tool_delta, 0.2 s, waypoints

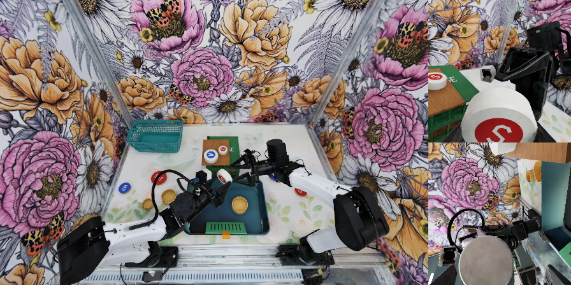R 72 658 386, -98 18 -11, 20 96 -22, 82. L 20 649 351, 71 -2 71, 68 -25 -69, 63. Camera 886, -1 77 64, 100 2 0

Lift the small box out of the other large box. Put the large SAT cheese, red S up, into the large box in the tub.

R493493489500497499501 L493497490501497500489
